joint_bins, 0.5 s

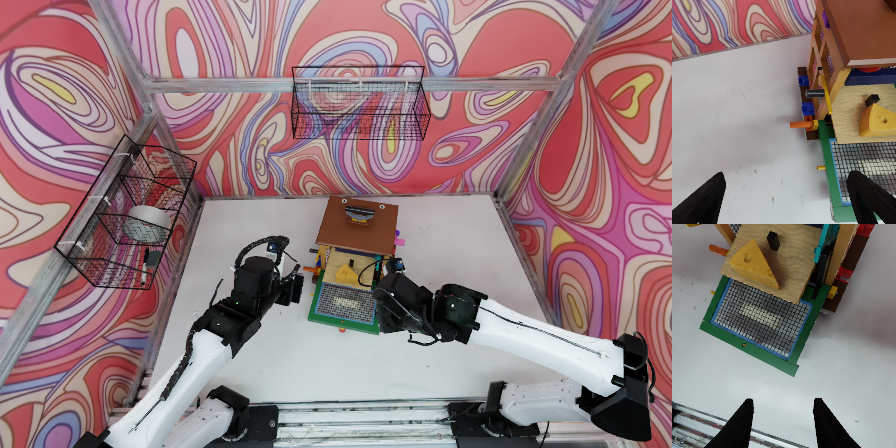R joints 61 76 67 -55 17 47, 195 -56 198, 46 24 -85, 19 -97 -17, 43. L joints -26 54 41 -22 -9 -4, 295 193 207, 79 -19 -58, -25 -97 -2, 86. Camera -119 63 905, 63 -1 -77, -2 -100 -1

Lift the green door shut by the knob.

146 169 151 114 146 170 119 169 130 161 83 145 137 242
